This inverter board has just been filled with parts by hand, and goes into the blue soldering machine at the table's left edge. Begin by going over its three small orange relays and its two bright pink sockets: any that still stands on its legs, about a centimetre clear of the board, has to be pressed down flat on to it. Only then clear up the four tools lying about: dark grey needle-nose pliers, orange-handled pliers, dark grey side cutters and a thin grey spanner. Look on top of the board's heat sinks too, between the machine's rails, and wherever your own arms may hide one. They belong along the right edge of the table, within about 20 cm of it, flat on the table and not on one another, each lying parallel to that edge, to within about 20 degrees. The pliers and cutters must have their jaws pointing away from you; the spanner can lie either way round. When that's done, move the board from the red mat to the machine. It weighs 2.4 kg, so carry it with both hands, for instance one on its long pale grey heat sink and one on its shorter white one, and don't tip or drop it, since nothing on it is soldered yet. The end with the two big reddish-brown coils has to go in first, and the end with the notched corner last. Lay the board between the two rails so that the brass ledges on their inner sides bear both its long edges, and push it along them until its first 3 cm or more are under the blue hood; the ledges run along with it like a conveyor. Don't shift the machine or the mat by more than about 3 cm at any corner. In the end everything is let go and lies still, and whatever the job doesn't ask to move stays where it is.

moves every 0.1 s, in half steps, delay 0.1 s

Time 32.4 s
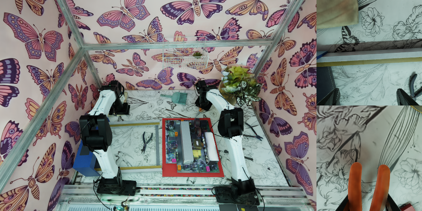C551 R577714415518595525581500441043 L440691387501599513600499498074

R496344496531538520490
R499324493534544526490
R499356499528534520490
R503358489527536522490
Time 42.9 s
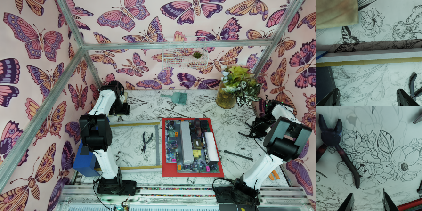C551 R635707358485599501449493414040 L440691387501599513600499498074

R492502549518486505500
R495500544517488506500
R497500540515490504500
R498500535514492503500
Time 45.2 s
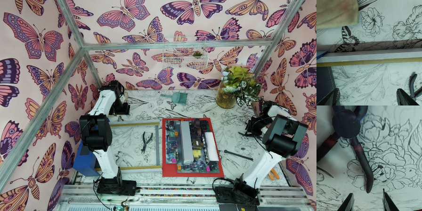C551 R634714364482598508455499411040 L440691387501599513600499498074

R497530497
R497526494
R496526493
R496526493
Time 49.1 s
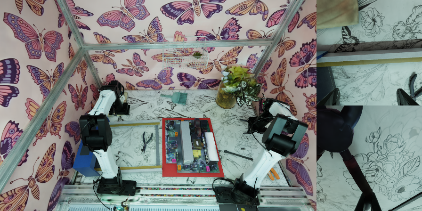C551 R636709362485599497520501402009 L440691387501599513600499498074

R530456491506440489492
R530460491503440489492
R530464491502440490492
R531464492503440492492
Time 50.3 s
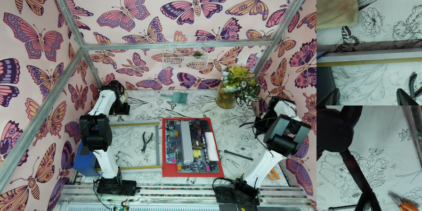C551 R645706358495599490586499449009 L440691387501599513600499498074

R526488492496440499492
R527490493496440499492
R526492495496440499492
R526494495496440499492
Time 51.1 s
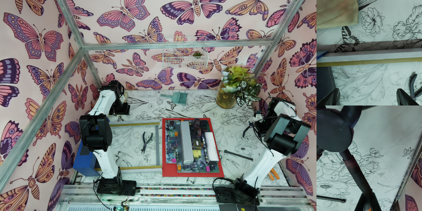C551 R649709355500598482600500502009 L440691387501599513600499498074

R518526496496448501492
R514520497497464500492
R513520499499478499492
R514516503501488499492
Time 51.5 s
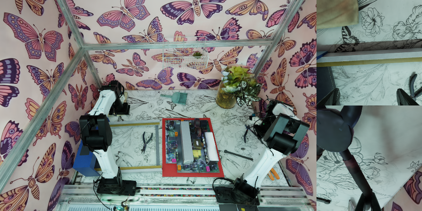C551 R650713354503598480597502523009 L440691387501599513600499498074

R511516503501492499492
R510516502
R508514500
R508510500
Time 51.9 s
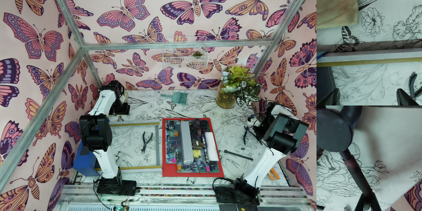C551 R650717354503598480596502526009 L440691387501599513600499498074

R510510502
R511510500
R510510499
R510504499
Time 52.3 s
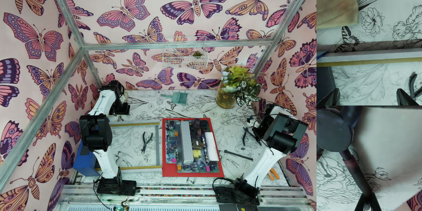C551 R650720354504598481596502527009 L440691387501599513600499498074

R508498500
R508496500
R508496500
R508496500
R508496500
R506496500
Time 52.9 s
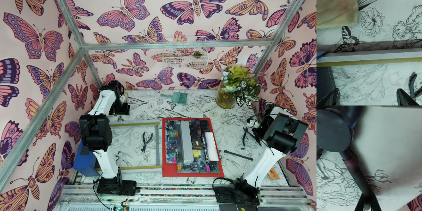C551 R650720354504598481596502527009 L440691387501599513600499498074

R506496500
R506496500
R504496501
R504496501
R503496500
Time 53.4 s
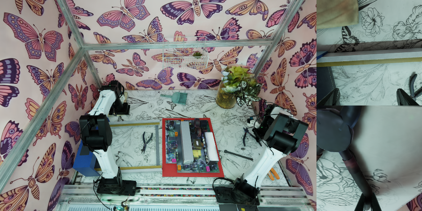C551 R651720354504598481596502528009 L440691387501599513600499498074

R501496501
hold
R499496501
R496498501
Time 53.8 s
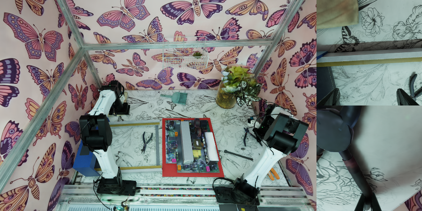C551 R652720354505598481596501528009 L440691387501599513600499498074

R496498501
R496498501
R496498501
R496500499
hold
R497498500500500500518
R497498500500500500518
R490474496500500500515
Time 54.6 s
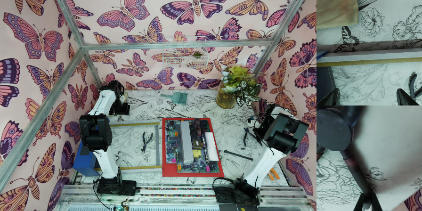C551 R652720354505598481596501528018 L440691387501599513600499498074

R485450496
R470442487504486504500
R458438482510472507500
R442446475514460512506
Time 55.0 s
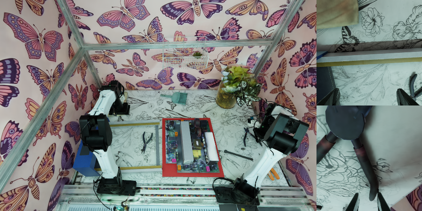C551 R650716352504598479596503529026 L440691387501599513600499498074

R433462468512452516507
R430478468512448516507
R433486474515446516500
R434488478520444514505
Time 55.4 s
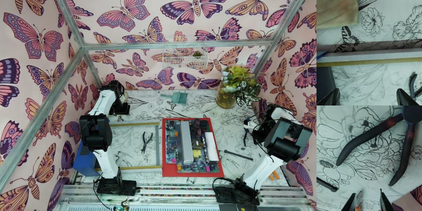C551 R640711346501599483587508548034 L440691387501599513600499498074

R438488482521444513500
R438490485522444512505
R438492485522444512500
R437492483522446512500
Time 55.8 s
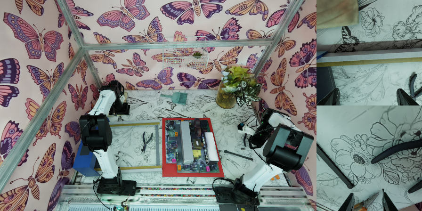C551 R631709340497599488572510568039 L440691387501599513600499498074

R439492484522448512500
R456494492520460509500
R462496495518464507500
R465498498517468506500
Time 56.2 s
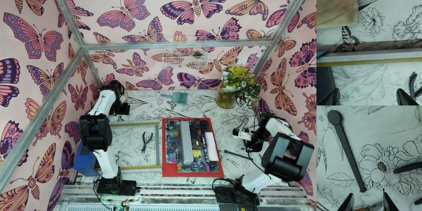C551 R623708336495600493555508583040 L440691387501599513600499498074

R462498495517468506500
R466498497514472506500
R475498500513478504500
R477500500513482504500
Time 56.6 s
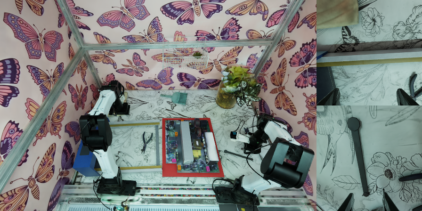C551 R619707334493600497544506589040 L440691387501599513600499498074

R476500498513482504500
R475500497513482504500
R475498500513482504500
R477500500511484503500
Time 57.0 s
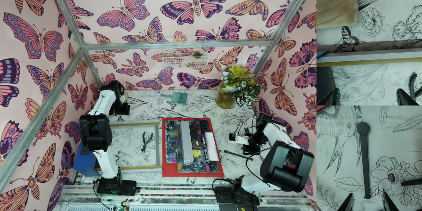C551 R616707333492600498538504592040 L440691387501599513600499498074

R483500503510488504500
R487500504508492503500
R490502504508494503500
R491502506508496503500
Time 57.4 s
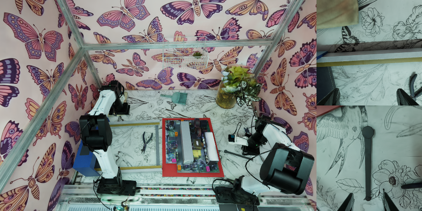C551 R615707332492600499535504594040 L440691387501599513600499498074

R491502506507496502500
R491500506507496502500
R493500504507496502500
R496500504504496501500
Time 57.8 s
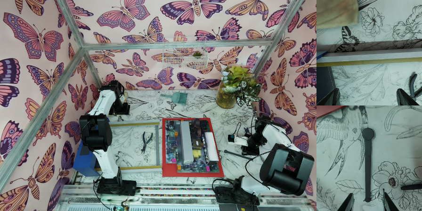C551 R614707333491600501534502594040 L440691387501599513600499498074

hold
hold
hold
hold
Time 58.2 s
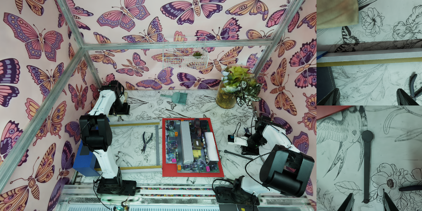C551 R614707333491600503532500595040 L440691387501599513600499498074

hold
R497522497500502500500
R496540496500504500500
R496544496
R500540503
R501536510501506499500
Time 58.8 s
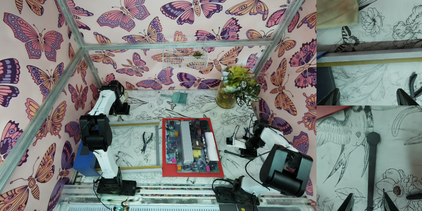C551 R613712331490600502532501595040 L440691387501599513600499498074

R501536507500506500500
R501532504500506500500
R501526504500506500500
R501522504500506500500
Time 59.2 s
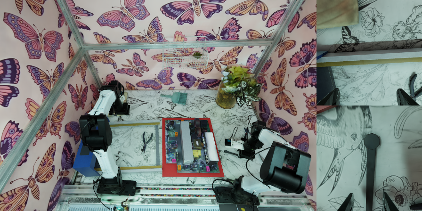C551 R613716332491600503532500595040 L440691387501599513600499498074

R501522504500506500500
R501522501
R500522500
R500516500
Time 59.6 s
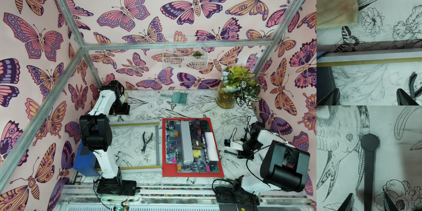C551 R613719332491600504533499595040 L440691387501599513600499498074

R500512500
R500508500
R499508499496504501500
R499508496496504501500
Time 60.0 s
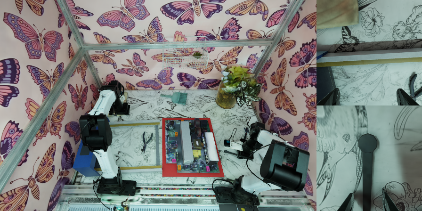C551 R613720333492600504533499595040 L440691387501599513600499498074

R499506496496504501500
R500504497
hold
hold
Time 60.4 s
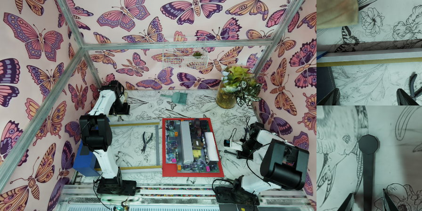C551 R613721333491600503534500594040 L440691387501599513600499498074

hold
hold
hold
R501504499
R501504499500500500460
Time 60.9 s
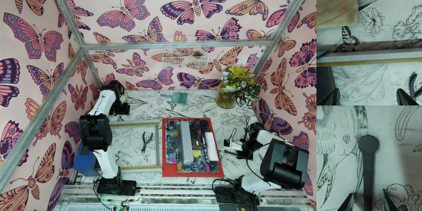C551 R613721333491600503534500594040 L440691387501599513600499498074

R501504499500500500460
R497504494497500500481
R497504494497500500491
R499504493497500500490
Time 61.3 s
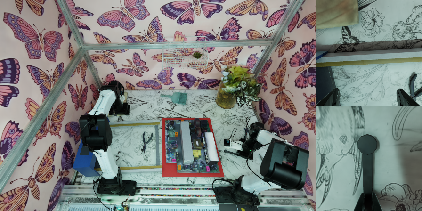C551 R613721333491600504535499594011 L440691387501599513600499498074

R499504493497500500490
R499504496
R500504494
R499504496
R499504496
R499504496
R499504496
R500504494
R499504496
R501476499
R503448500
R507434516497516500490
R514424534500532497490
R515434541501546496490
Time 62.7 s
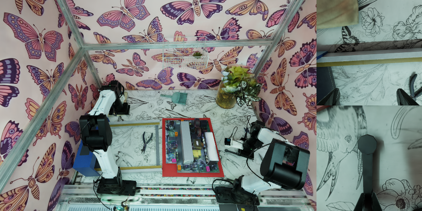C551 R613717334490599502538502593011 L440691387501599513600499498074

R512452536499552496490
R512466530497556497490
R514474531497558497490
R518474538500558494490
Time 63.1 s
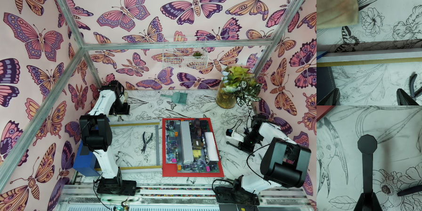C551 R614711339491600503559502581011 L440691387501599513600499498074

R518474544502558493490
R521474547503558494490
R521476547504560493490
R522476548504560493490
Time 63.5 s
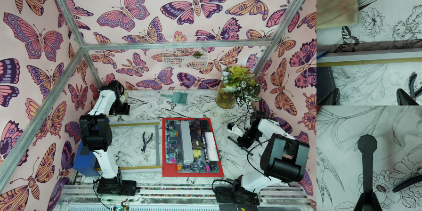C551 R615711344493600503578503562011 L440691387501599513600499498074

R520478550504560493490
R523478553507560493490
R523480553507560493490
R522482554510558493490
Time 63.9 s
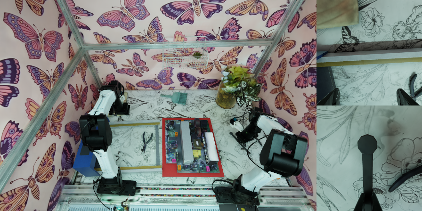C551 R617710349495600503593504538011 L440691387501599513600499498074

R523484558510558493490
R525494563511556492490
R529502567511552492490
R525498557513538490490
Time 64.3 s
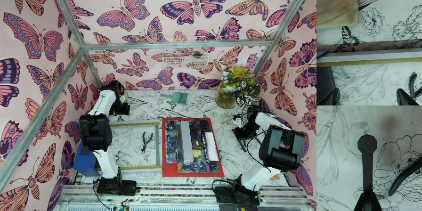C551 R618712354496600503599503511011 L440691387501599513600499498074

R523498547514522492490
R521498541514512492490
R519504537513506490490
R517510529510504493490
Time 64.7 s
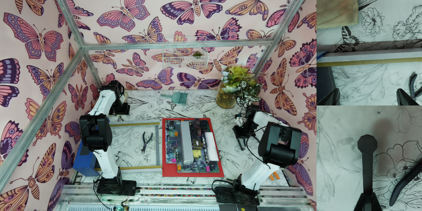C551 R619715357498600504600503499011 L440691387501599513600499498074

R515510524510502493490
R514508520510500493490
R514508520509500492490
R515506521507500493490
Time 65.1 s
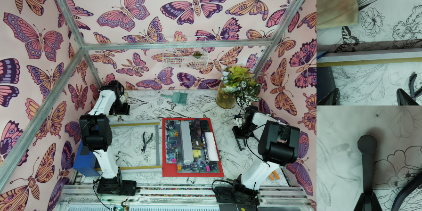C551 R619718358498600505600502498011 L440691387501599513600499498074

R514508523507500493490
R514502523507500493490
R514500520507500493490
R511498517506500494490
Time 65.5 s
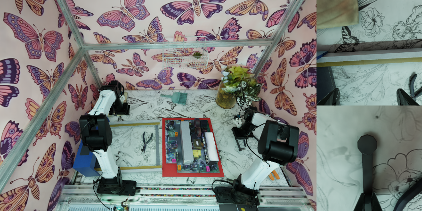C551 R619720358498600506600502498011 L440691387501599513600499498074

R512498516506500494490
R511498514506500494490
R511498514506500494490
R510498513504500496490
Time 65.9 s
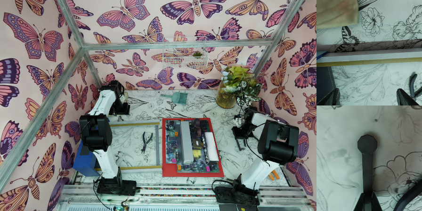C551 R620720359498600507600502498011 L440691387501599513600499498074

R508496509
R506496506
R504496504
R504496504
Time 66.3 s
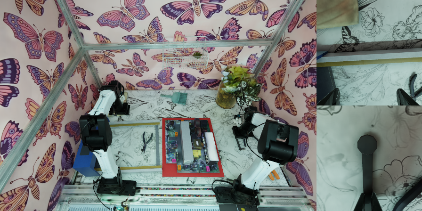C551 R620720360500600508600500498011 L440691387501599513600499498074

R503494503
R503494503
R501496504
R501494504
R500496503
R500496503
hold
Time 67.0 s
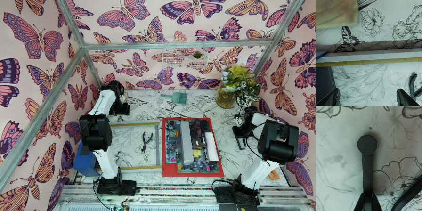C551 R621720360500600509600500498011 L440691387501599513600499498074

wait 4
R499498499500500500518
R500496497500500500518
R500468497500498500515
R500440497
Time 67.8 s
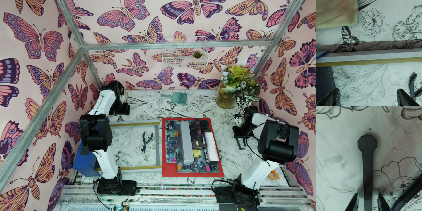C551 R621720360500600509600500498027 L440691387501599513600499498074

R499412499506480497500
R496392496511466495500
R482386490511452492500
R468392487510446493500
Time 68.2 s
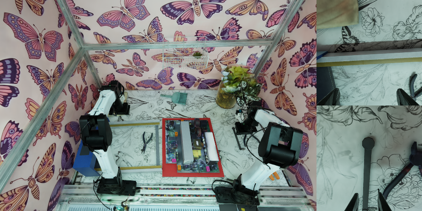C551 R621708362502599512600498506027 L440691387501599513600499498074

R445410484507442493505
R425426480506440494505
R411448480504442496500
R407462482507444496500
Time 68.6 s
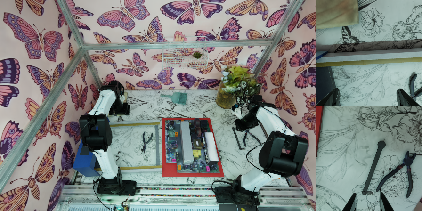C551 R614694361502598517594492533031 L440691387501599513600499498074

R431476486506460497500
R432488485507460499500
R427498482506460497500
R437504483504466499500
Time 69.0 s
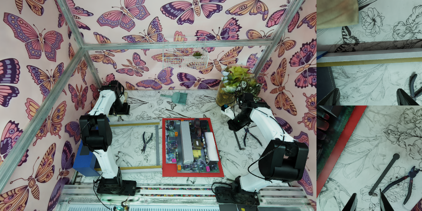C551 R601690360500598520584489553031 L440691387501599513600499498074

R427500488507462499505
R427498490509460497505
R439498492509468497500
R432496493510464496500
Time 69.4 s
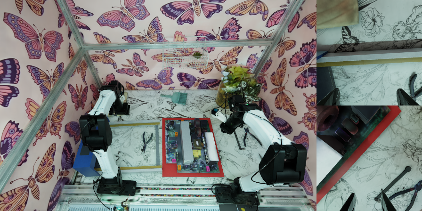C551 R589691358497598520571488569035 L440691387501599513600499498074

R429496493513462496500
R444498493513468496500
R435498493513464496500
R432496496513462496500
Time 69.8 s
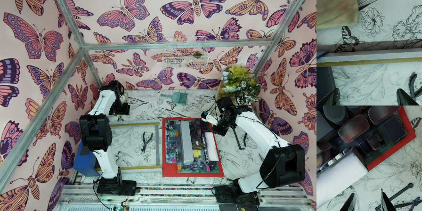C551 R578690357494597522557485581035 L440691387501599513600499498074

R443498499510468496500
R432498496510464496505
R429498499511462495505
R441498502510468496500
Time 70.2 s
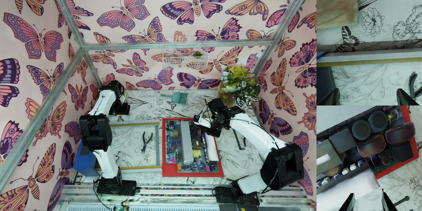C551 R567690355492597524541481589038 L440691387501599513600499498074

R431498503510464496500
R426498507511464495500
R436496509511468497500
R428496506511464497500
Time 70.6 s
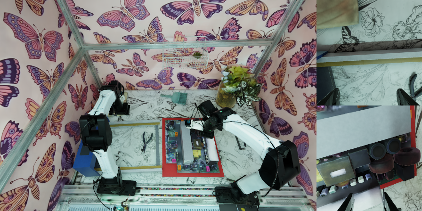C551 R556690354490596525522478595040 L440691387501599513600499498074

R426496507511462495500
R435496510511468495500
R425498506511464495505
R424498505511462495505
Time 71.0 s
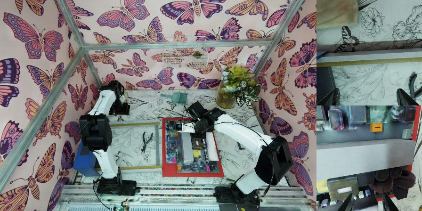C551 R545690353488596526504475597041 L440691387501599513600499498074

R436496506510468496500
R428496506510464496500
R424496505511462495500
R435498505510468496500
